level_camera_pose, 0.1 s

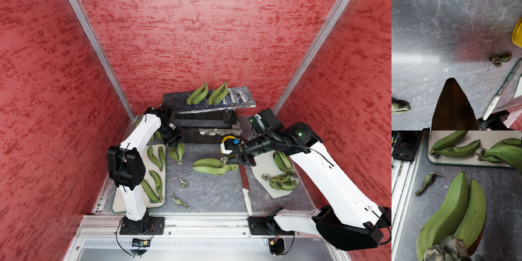R 124 465 241, -71 70 0, -11 -11 99, 26. L -76 619 408, 52 85 -7, 82 -48 31, 33. Camera 797, 1 77 63, 100 -1 0
R531616310429570500489489599026 L481655352552585493582452531033

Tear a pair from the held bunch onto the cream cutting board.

R534609308422563501491486599016 L472659353543590498587459527023
